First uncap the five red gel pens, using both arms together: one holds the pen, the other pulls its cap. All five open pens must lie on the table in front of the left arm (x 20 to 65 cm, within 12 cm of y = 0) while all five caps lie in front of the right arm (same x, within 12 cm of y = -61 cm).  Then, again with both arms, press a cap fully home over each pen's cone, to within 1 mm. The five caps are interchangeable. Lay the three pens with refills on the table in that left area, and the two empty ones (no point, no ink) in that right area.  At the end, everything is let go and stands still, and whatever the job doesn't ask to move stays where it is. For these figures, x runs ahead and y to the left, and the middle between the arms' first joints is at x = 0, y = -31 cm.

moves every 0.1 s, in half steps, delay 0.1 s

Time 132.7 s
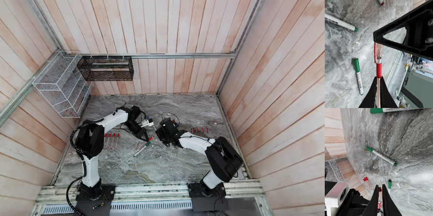C551 R491702364453576546548565442009 L478699347562568462549428451008

R454500458495480510492 L508498509506498495493
R454500458495480510492 L508498509506498495493
R454500458495480510492 L508498509506498495493
R457498461495480510492 L509498510506498495493
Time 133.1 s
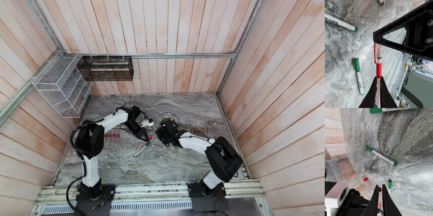C551 R490702364452575545548566442009 L478699348563568463549428451008

R476500473497486506492 L504498504
R489496485498488504492 L504498504
R502494496501492501492 L504498504
R504494499501492501492 L504496504
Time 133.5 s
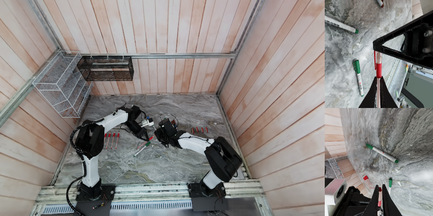C551 R489702363452575545548566442009 L478699348564568463549428451008

R504494499501492501492 L501496501
R502494496500494503492 L499496499
R499494493500494503492 L496494496
R496494490498494504492 L495494494
